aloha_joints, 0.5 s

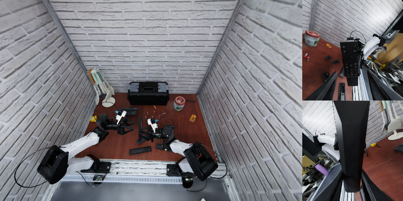R joints 35 76 18 65 -54 39, 185 -20 222, 5 100 5, 83 -1 -55, 40. L joints -24 70 32 37 64 -29, 210 34 267, 0 -100 -1, -86 0 51, 70. Camera -112 -102 932, 63 2 -77, 3 -100 -1
[-0.420, 1.222, 0.554, 0.645, 1.122, -0.512, 0.74, 0.605, 1.332, 0.314, 1.126, -0.939, 0.673, 0.43]

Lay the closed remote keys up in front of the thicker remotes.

[-0.420, 1.222, 0.554, 0.645, 1.122, -0.512, 0.75, 0.631, 1.384, 0.347, 1.217, -0.882, 0.681, 0.32]
